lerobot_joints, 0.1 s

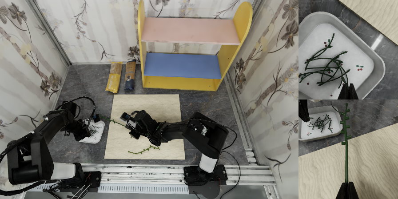R joints 54 101 43 23 -8 -6, 244 73 62, 36 73 -57, 90 -44 1, 3. L joints 6 81 44 -52 15 64, 218 286 41, 3 -24 -97, -86 -50 10, 3. Camera -123 -50 894, 54 0 -84, -4 -100 -3
{"right_j1.pos": 53.7, "right_j2.pos": 101.0, "right_j3.pos": 43.4, "right_j4.pos": 23.0, "right_j5.pos": -7.8, "right_j6.pos": -6.1, "right_grip.pos": 4, "left_j1.pos": 6.4, "left_j2.pos": 81.2, "left_j3.pos": 44.3, "left_j4.pos": -52.3, "left_j5.pos": 15.4, "left_j6.pos": 64.0, "left_grip.pos": 3}

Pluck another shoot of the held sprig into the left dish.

{"right_j1.pos": 53.7, "right_j2.pos": 101.0, "right_j3.pos": 43.4, "right_j4.pos": 23.0, "right_j5.pos": -7.8, "right_j6.pos": -6.1, "right_grip.pos": 0, "left_j1.pos": 5.4, "left_j2.pos": 83.7, "left_j3.pos": 43.8, "left_j4.pos": -48.8, "left_j5.pos": 14.7, "left_j6.pos": 62.1, "left_grip.pos": 18}
